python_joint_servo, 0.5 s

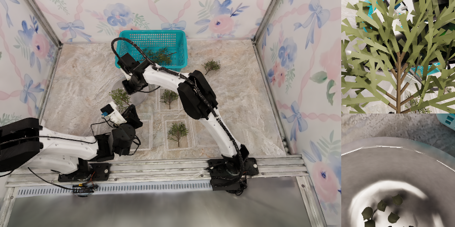R joints 48 138 117 -41 -1 16, 383 129 48, 29 36 -89, 55 -82 -15, 13. L joints -73 73 15 39 -66 -57, 222 103 144, 98 -11 -16, 2 -78 63, 7. Camera -169 -39 838, 46 -2 -89, -4 -100 0
right.servo_j([0.842, 2.405, 2.039, -0.710, -0.022, 0.284])
right.gripper.move(0.013)
left.servo_j([-1.267, 1.279, 0.261, 0.681, -1.149, -0.992])
left.gripper.move(0.007)

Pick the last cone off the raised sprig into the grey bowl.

right.servo_j([0.846, 2.416, 2.044, -0.699, -0.014, 0.277])
right.gripper.move(0.000)
left.gripper.move(0.000)
